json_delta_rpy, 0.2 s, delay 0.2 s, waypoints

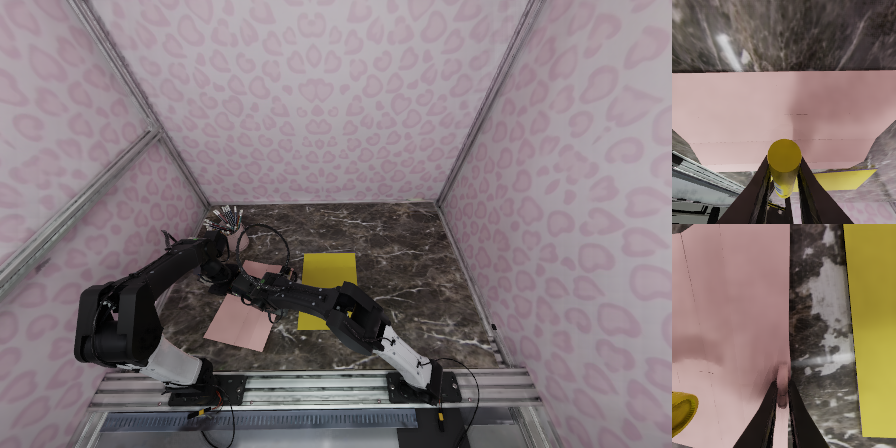R 236 140 26, 26 9 -96, -22 -96 -15, 9. L 273 272 60, -6 -23 -97, 97 -23 0, 25. Camera -47 -60 802, 64 0 -77, -1 -100 0

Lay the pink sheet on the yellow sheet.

{"right": {"position": {"x": 1.6, "y": 2.0, "z": 17.4}, "rotation": {"roll": 1.0, "pitch": -0.5, "yaw": 0.1}, "grip": 0.02}, "left": {"position": {"x": -0.7, "y": 0.0, "z": 0.0}, "rotation": {"roll": 0.2, "pitch": 0.3, "yaw": 0.6}, "grip": 0.16}}
